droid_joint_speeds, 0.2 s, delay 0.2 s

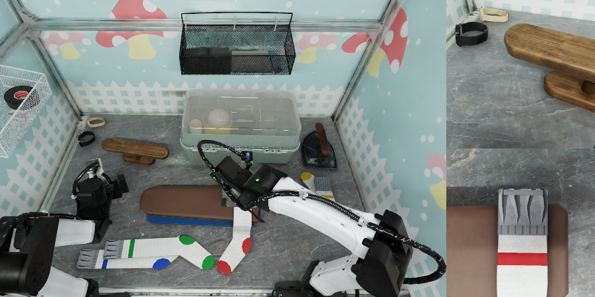R joints 48 80 66 -59 23 49, 248 -130 171, 48 -7 -87, -10 -99 2, 86. L joints -5 88 20 47 -14 -5, 380 317 94, 91 18 -37, 19 -98 0, 94. Camera -114 -30 871, 61 -6 -79, -7 -100 2

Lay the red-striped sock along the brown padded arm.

[-0.24, 0.20, -0.27, 0.55, -0.09, -0.21, 0.16, 0.00, 0.00, 0.00, 0.00, 0.00, 0.00, 0.00]
